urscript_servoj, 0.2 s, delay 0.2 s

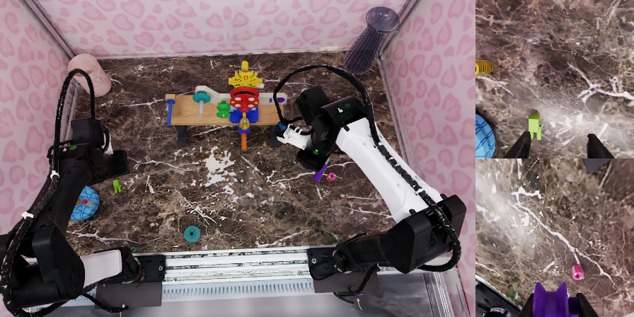R joints 21 90 79 -78 1 -33, 258 -208 153, 0 0 -100, 81 -58 0, 35. L joints 7 82 52 -44 -3 -6, 285 344 75, 24 7 -97, 24 -97 -1, 49. Camera 5 -2 879, 34 -1 -94, -4 -100 0
servoj([0.3668, 1.5639, 1.3756, -1.3578, 0.0218, -0.5835]) # right
rq_move(158) # right
servoj([0.1292, 1.4389, 0.9043, -0.7759, -0.0485, -0.1080]) # left
rq_move(120) # left

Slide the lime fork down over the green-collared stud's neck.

rq_move(197) # right
servoj([0.1973, 1.5370, 0.9542, -0.9094, -0.0154, -0.0030]) # left
rq_move(124) # left
